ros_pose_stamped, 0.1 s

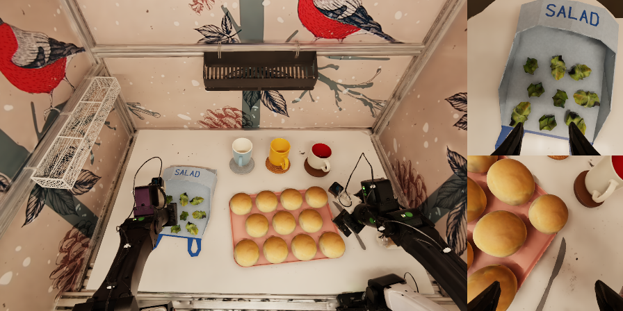R 253 -274 136, 54 8 -84, 56 -77 29, 93. L 322 300 114, 56 -6 -83, -4 -100 5, 48. Camera -74 108 897, 61 -5 -79, -10 -99 -1
right_pose: {position: {x: 0.2530, y: -0.2740, z: 0.1362}, orientation: {x: 0.899, y: 0.331, z: 0.280, w: 0.060}}
right_gripper: {position: 0.0926}
left_pose: {position: {x: 0.3215, y: 0.3003, z: 0.1139}, orientation: {x: 0.956, y: -0.010, z: 0.292, w: 0.031}}
left_gripper: {position: 0.0482}

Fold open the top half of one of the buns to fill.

right_pose: {position: {x: 0.2280, y: -0.2637, z: 0.1272}, orientation: {x: 0.888, y: 0.416, z: 0.187, w: 0.062}}
left_pose: {position: {x: 0.3067, y: 0.3007, z: 0.0999}, orientation: {x: 0.979, y: -0.006, z: 0.204, w: 0.021}}
left_gripper: {position: 0.0470}
